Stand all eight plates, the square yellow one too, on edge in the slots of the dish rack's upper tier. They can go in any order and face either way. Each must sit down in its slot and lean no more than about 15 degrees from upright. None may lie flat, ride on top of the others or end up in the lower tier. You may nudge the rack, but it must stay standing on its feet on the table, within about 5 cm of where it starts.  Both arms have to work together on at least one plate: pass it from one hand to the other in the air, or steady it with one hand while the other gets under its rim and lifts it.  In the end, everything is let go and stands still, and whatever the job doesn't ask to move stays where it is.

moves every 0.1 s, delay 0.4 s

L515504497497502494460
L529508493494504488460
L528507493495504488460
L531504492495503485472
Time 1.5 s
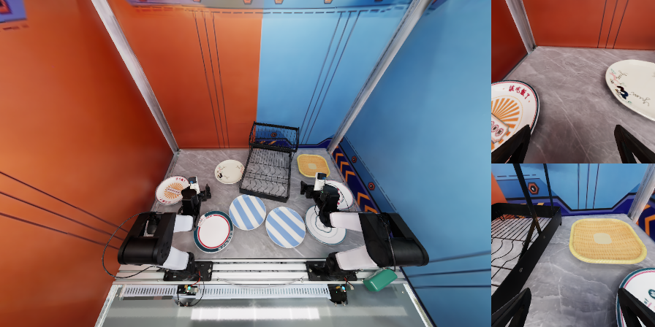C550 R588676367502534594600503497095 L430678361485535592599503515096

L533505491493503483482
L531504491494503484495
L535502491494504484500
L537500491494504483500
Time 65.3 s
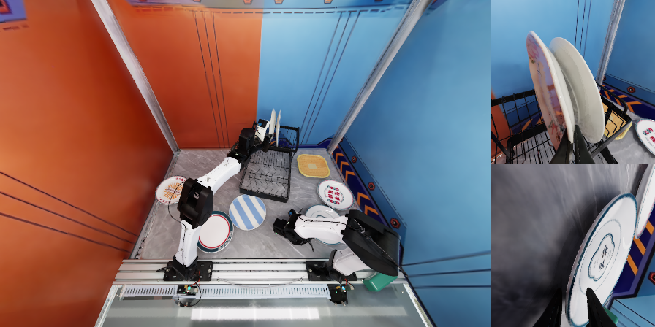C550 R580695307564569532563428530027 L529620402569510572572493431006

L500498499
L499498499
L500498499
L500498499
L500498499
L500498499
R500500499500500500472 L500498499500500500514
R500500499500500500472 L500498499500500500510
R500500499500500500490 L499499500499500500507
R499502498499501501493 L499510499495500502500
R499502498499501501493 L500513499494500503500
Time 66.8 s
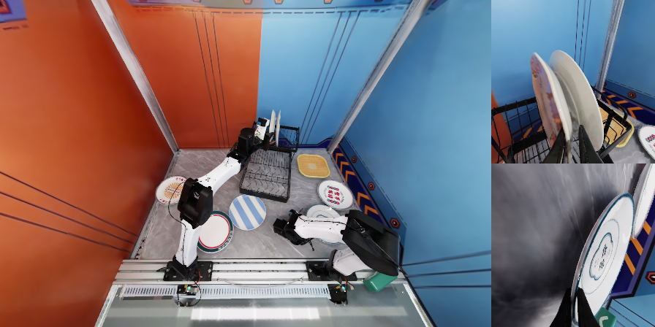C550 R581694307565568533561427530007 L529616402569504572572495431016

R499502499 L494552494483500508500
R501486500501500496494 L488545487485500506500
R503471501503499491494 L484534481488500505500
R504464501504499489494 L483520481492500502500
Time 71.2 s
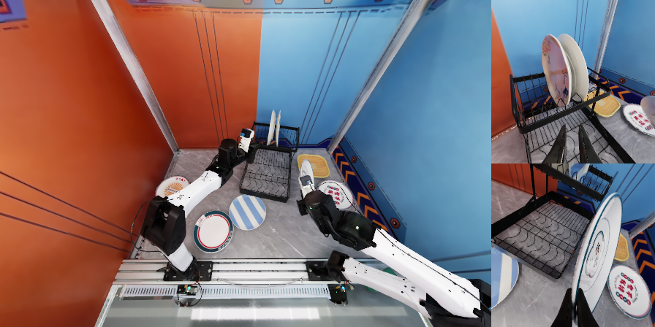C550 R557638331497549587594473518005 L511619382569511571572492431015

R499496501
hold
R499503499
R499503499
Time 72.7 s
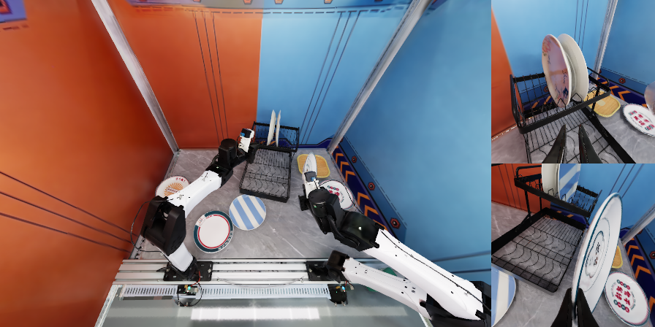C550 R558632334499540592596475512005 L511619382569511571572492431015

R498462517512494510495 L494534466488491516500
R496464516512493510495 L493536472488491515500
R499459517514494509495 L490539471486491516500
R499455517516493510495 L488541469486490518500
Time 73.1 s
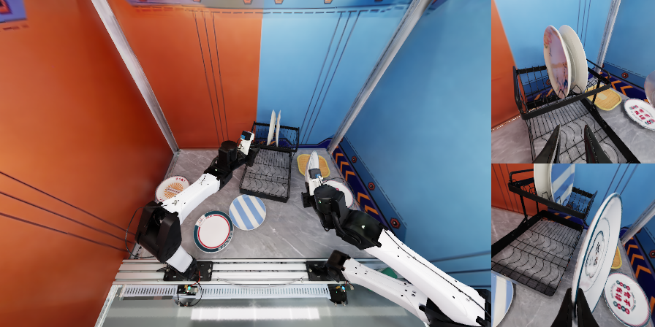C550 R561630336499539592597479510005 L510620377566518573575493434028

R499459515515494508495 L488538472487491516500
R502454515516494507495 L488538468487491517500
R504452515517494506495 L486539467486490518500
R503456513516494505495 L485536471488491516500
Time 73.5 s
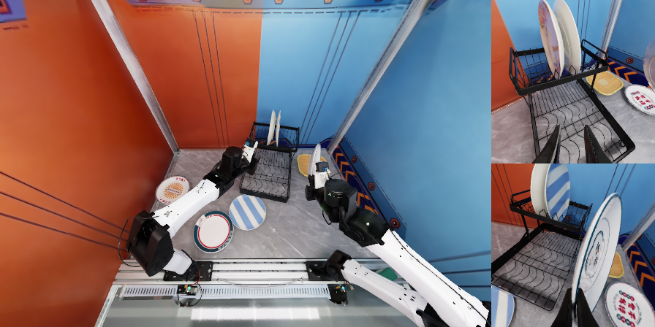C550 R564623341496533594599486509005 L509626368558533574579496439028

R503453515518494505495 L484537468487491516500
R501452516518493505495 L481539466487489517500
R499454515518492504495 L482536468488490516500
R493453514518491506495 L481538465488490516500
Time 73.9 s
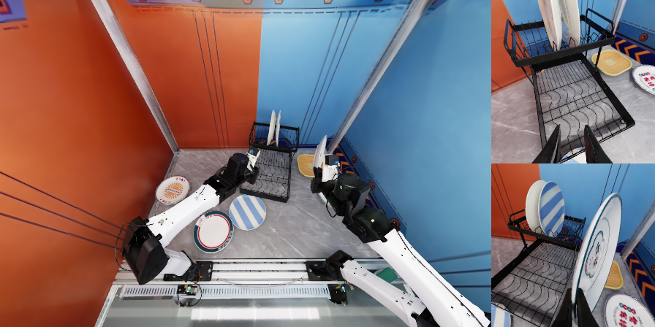C550 R569616346495524597599491507005 L509634359548548573583502444028

R486454513518489507495 L478539464488489517500
R482456512517488508495 L477537466489488517500
R479457512517487510495 L477537464490488518500
R477457512516487512495 L475537463490488518500
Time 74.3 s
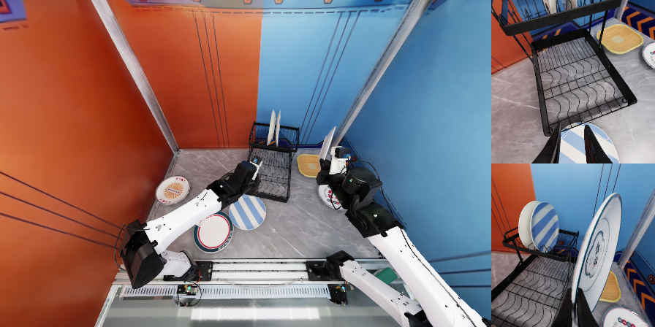C550 R573609351496515599600494505005 L507641350537561570585508448028

R477458511515487512495 L475537465491488518500
R474457511515486513495 L474538464490488520500
R471458510515485514495 L474540463490488521500
R472460509514486513495 L476538467491489520500
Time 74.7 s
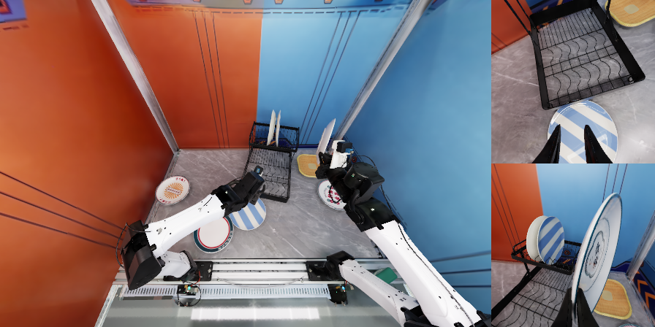C550 R570604355489508599599499511005 L504649340524572566587514453028

R469461512513485513495 L476536465490489521500
R465461514512484514495 L475533463490489522500
R467462511512485512495 L478527469492491520500
R467464516512485510495 L478522467492491520500
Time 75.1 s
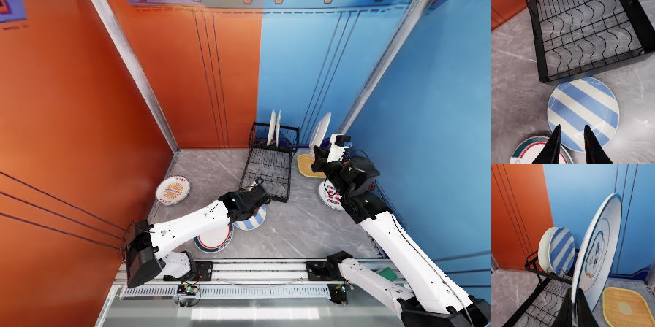C550 R565600360481503598598509519005 L501657329510580560588522457028

R470466521511485509495 L477519465492490521500
R476467517511488507495 L480514472494491519500
R479471521510489505495 L478515468493491521500
R481474525509490503495 L474515463491489524500
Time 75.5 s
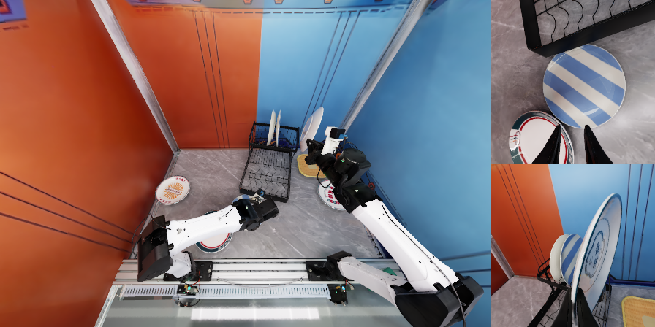C550 R559597366473499596595518526005 L499666319494586551586530459028

R485472520510491503495 L476512470492491520500
R488478523509492502495 L474512468492491522500
R490482521508493501495 L471510470493491522500
R490481523509494500495 L472509471494491523500
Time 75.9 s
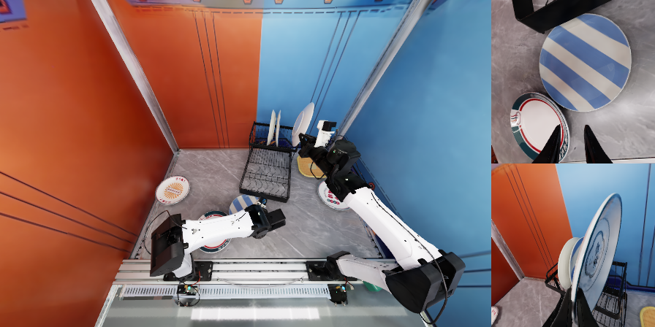C550 R553596375467498594592523533005 L498671311480588544584538462028

R490483520509494500495 L471511475495493521500
R491483515509494500495 L470510481496494519500
R492481511509494499495 L470508486498495517500
R493478509510494499495 L470509488498496518500
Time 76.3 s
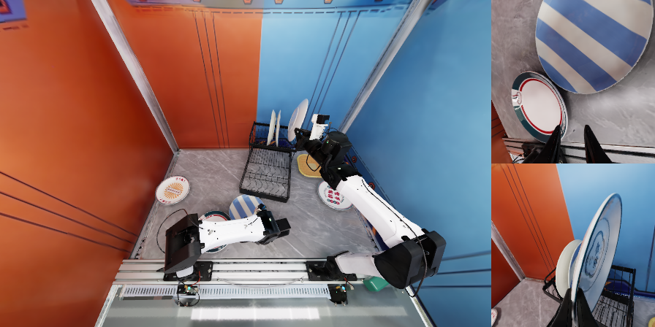C550 R550597384464500593591523535005 L495675303466587535581546465028

R493477507510495499495 L470509488498497518500
R493479506510495499495 L472507489498498517500
R493481505510495499495 L472506489498498517500
R493483506509495499495 L473505489498499516500
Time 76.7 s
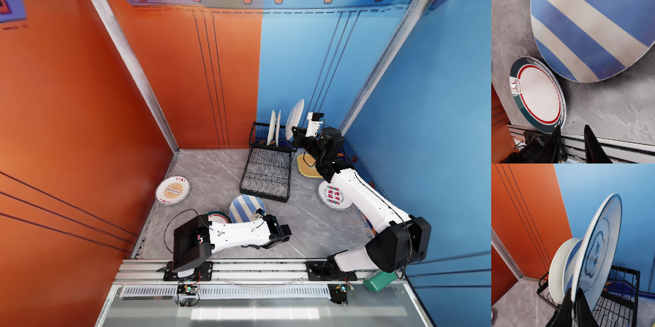C550 R550600390464502593591524535005 L493678298458586530580551467028

R493482506509495499495 L473505489498499517500
R493479504510495499495 L475503491498499516500
R494477500510495499495 L477501492499499514500
R494477498511495499495 L477499493499500514500
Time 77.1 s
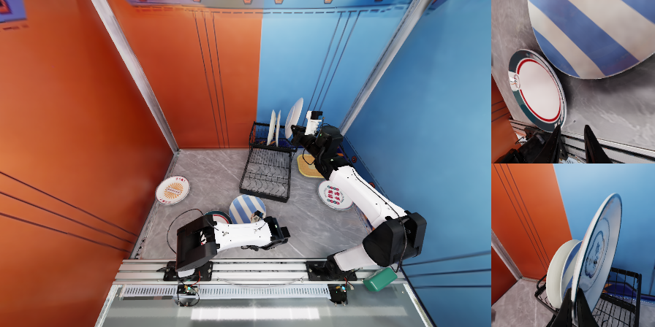C550 R549600393463503593591523535005 L491681297453584527578554468028

R494477498511495499495 L478498494499500513500
R494477498510495499495 L478497494499500513500
R494477498510495500495 L478497494499500513500
R495478498510496500495 L480497494500500512500
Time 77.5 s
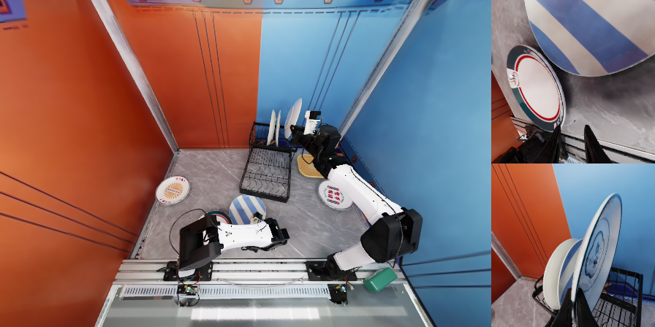C550 R549601394463503593591523535005 L490683296451583526577555468028

R496482499508497500495 L485496496500500510500
R498487499506499500495 L490496499500500506500
R500493500503500500495 L494496501501501504500
L497497502
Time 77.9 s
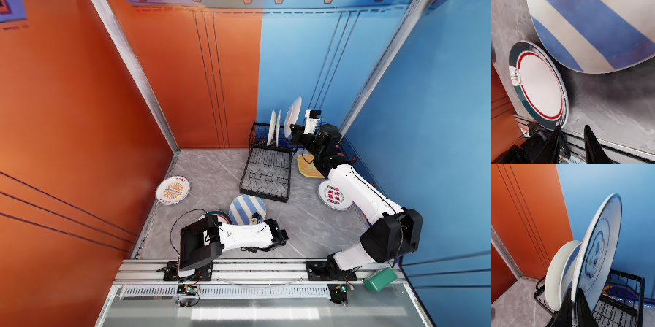C550 R548599394461501592590521538005 L488683295447581525575558468028

R500502501 L499498502
R501504501
R500503501
R501503501
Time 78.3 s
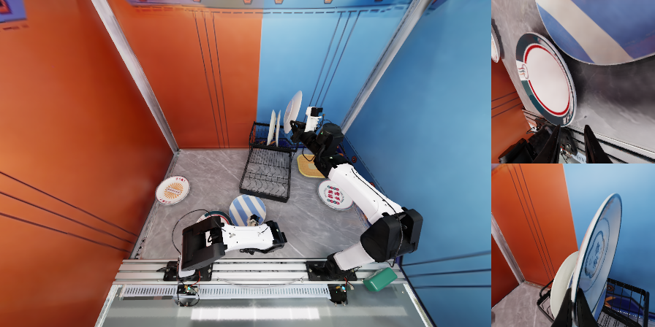C550 R547595394459494591589519542005 L485683294442578525571563468028

R501503501
R501503500
R500502500
R500502500
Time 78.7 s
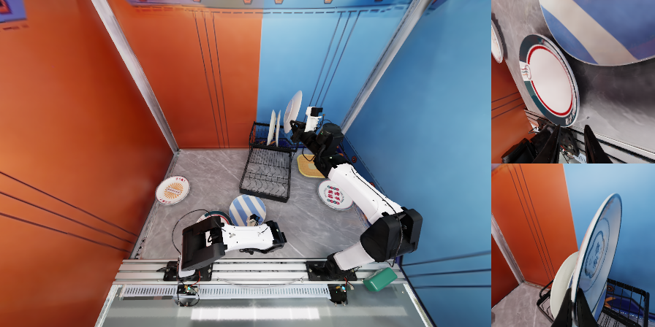C550 R547595394459494591589518542005 L484682294441577526570564468028

R501502500
R497516504497501499495 L497506501
R493529507495501498495 L494511503
R491542511493502496495 L492515505
R489550512493502495495 L495515507
R488543508494501495495 L499511507500500496500
R488539504495500495495 L499511508500500496500
R490531502497500496495 L499511508500500496500
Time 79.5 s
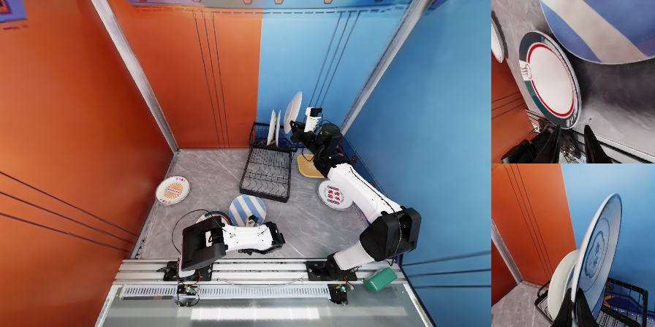C550 R548597395460496592590519540005 L482684294440575526568566468028

R492525500499500496495 L498511508500500496500
R493525500499500496495 L498510508500500496500
R493525499499499496495 L498509508500500496500
R493523498500499496495 L498508508500500496500
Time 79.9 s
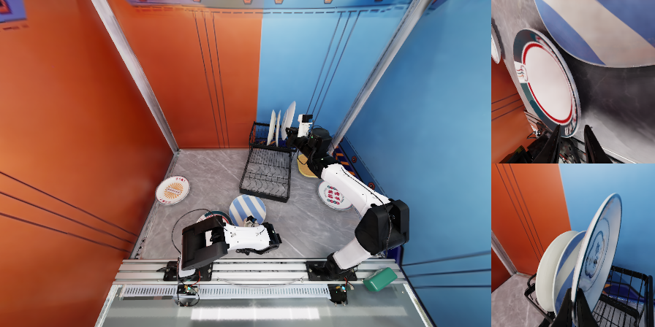C550 R546609399462504592591518537005 L480688295439575526568566467028

R493519498500499497495 L500506507501500496500
R495519498500499497495 L500505507501500496500
R495521499499499497495 L500505507501500496500
R496523498499499496495 L499506507500500496500
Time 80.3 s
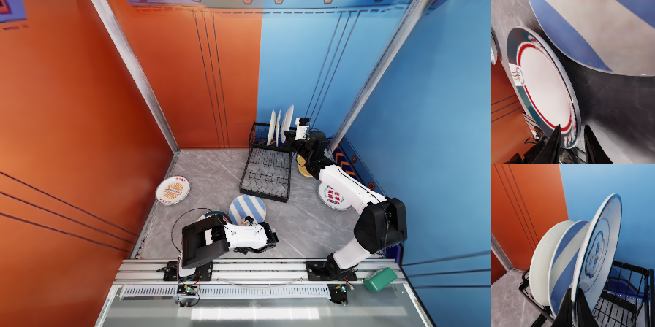C550 R545613399463507593592515536005 L477691296439575525568566467028

R496524498498499496495 L498506507500500496500
R496522498498500497495 L500504506500500496500
R496518498498500497495 L503501506501500496500
R497515498 L505500505501500495500
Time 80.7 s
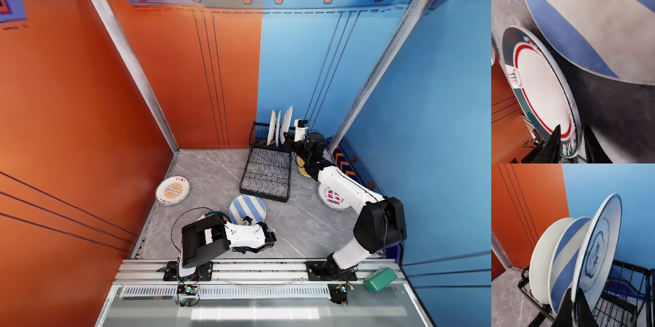C550 R545615399462506592592513537005 L476693297439575525568566467028

R497514498 L504499505501500496500
R497514498 L504499505501500496500
R497514498 L504499504501500496500
R498512498 L504499504501500496500
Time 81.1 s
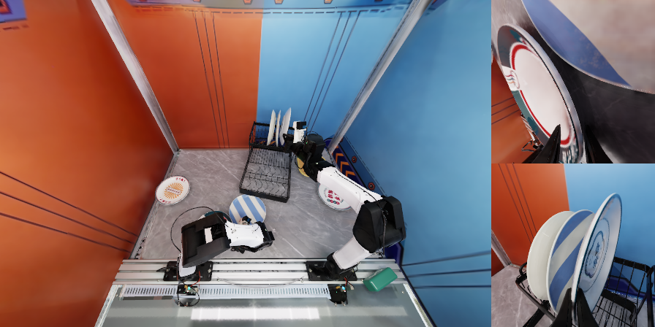C550 R544617399462508592592511537005 L475694297439575525568566467028

R498507499 L503499503500500497500
R499502500
hold
hold
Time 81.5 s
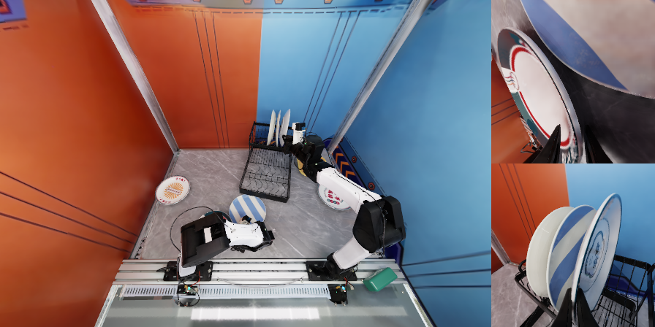C550 R544620399462509592592511537005 L475694298440576526569565467028

hold
hold
hold
hold
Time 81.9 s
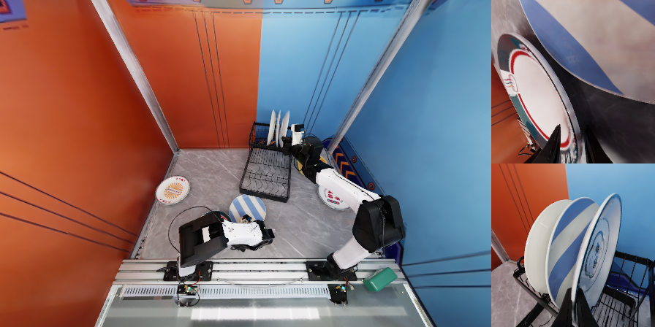C550 R544621399462510592593510537005 L476694299442577526570563467028

hold
hold
R500500500500499501514 L500500499500499500472
R500500500500499500510 L500500499500500500472
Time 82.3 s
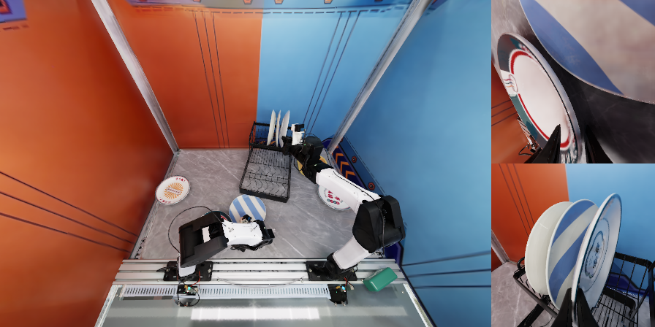C550 R544621399463509592593510537005 L476694299442577526570563467028

R500502500499499500507 L499499499500500500490
R500516499493500499500 L505505497499499496493
R500521499491500499500 L507507497498498496493
R500521499490500499500 L507507497498498496493
R500533499487500498500 L507507497498498496493
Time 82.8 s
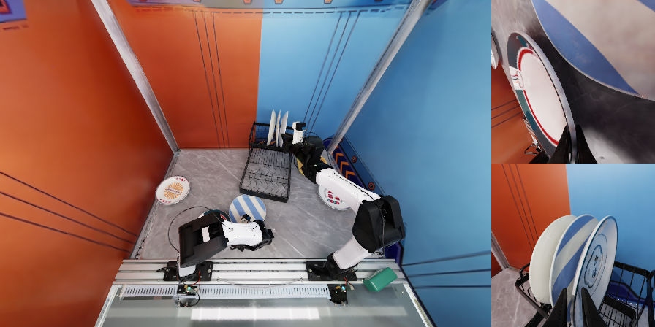C550 R544616399462502593592509537016 L474692299439574528567567467008

R500542499484500497500 L507507497498498496493
R501548495482500497500 L507507497498498496493
R503554491480500497500 L506506497498498496493
R506546483483500498500 L499492499499499501493
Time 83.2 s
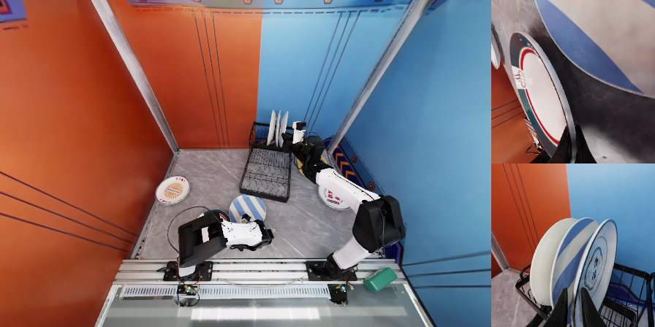C550 R544616399462502593592509537015 L474692299439574528567567467008

R509532477487500499500 L492478501501500504493
R511515474492500500500 L488468503502500507493
R514495469498500501500 L484457506503501509494
R515486464502500502500 L479449508504502513494
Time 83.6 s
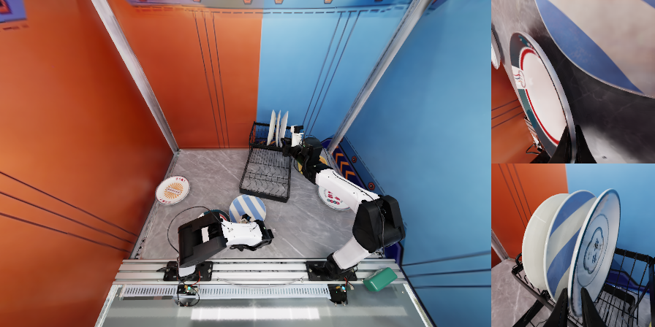C550 R544625398463514592593510536015 L474692299439574528567567467008

R517487463502500502500 L476446509505503515500
R519482460504500502500 L483440515508505510500
R521478457506501502500 L489432521511507505500
R515487469504500501500 L491432527514510500496
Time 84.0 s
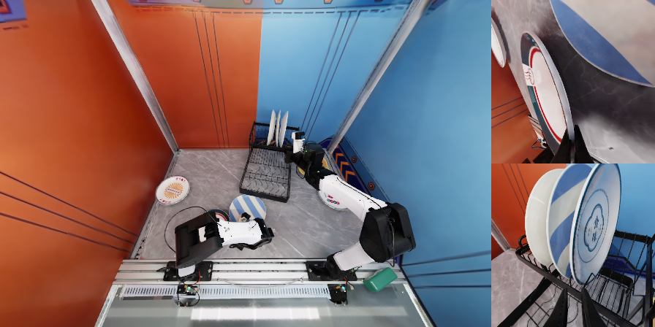C550 R546628390462518591593511536015 L474687299439574527567567468005

R509496484 L490437530516512498496
R504508498 L485446531517513500496
R503518502495500499500 L487453535520514499496
R503518502494501499500 L490456539523514498496
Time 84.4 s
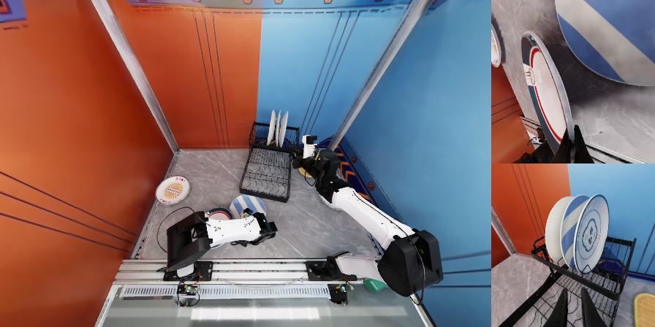C550 R552619377462510592592511537015 L479680301449582527576558471005

R502516502495501499500 L491457540525513496496
R501512501496501499500 L489457541527511496496
R501509501497500499500 L488458541528509496496
R501505500 L489456542529507495496
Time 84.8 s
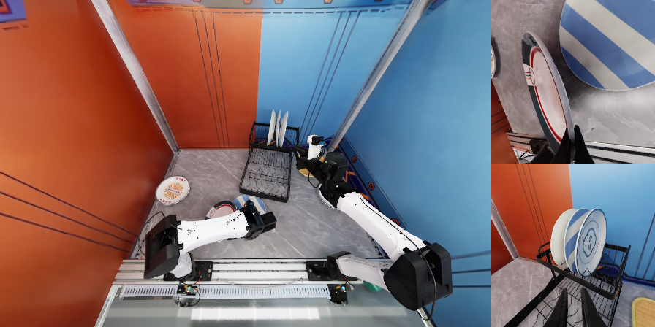C550 R553616374461506592592510538015 L484671306469588535585543469005

L490453542529505494496
L490449542529504493496
L491446541529503491496
L491446538528502490496
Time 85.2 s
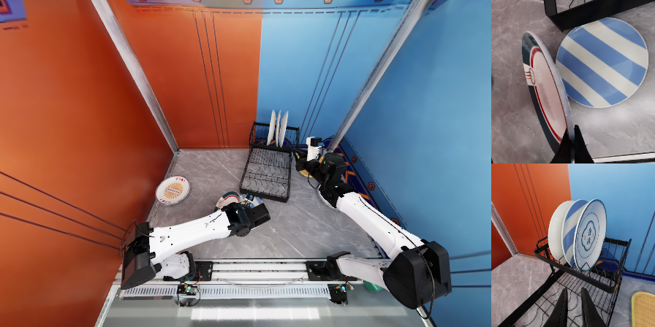C550 R553619374462510592592511537015 L488664313491587548589529465005

L492449534525501491496
L494454529522500492496
L493464522518498496496
L492467519516497497496
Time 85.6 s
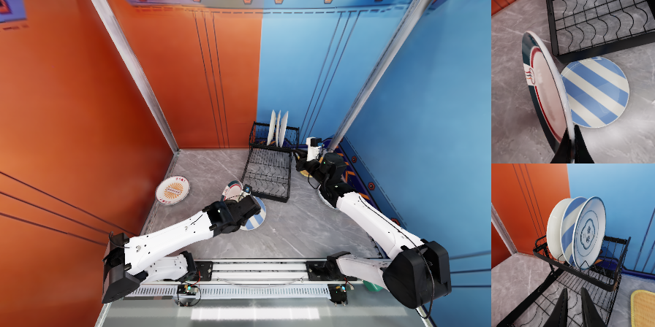C550 R554620374462511592592511537015 L490655322509579561591519462005

L490467518515497497496
L488466518515496496496
L487465517515495496496
L488466516515495496496
